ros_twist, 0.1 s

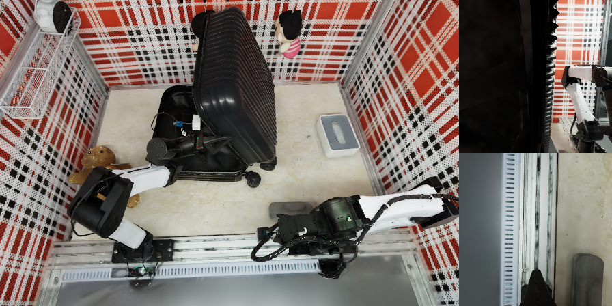R -9 -125 147, 2 43 -90, 100 4 4, 0. L 236 9 330, 0 -95 32, -100 1 3, 6. Camera -166 17 930, 50 -1 -86, -4 -100 -1

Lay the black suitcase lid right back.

right_twist: {linear: {x: -0.008, y: -0.027, z: -0.009}, angular: {x: -0.07, y: 0.07, z: 0.06}}
right_gripper: {position: 0.000}
left_twist: {linear: {x: 0.000, y: 0.004, z: 0.000}, angular: {x: 0.00, y: 0.00, z: 0.00}}
left_gripper: {position: 0.000}
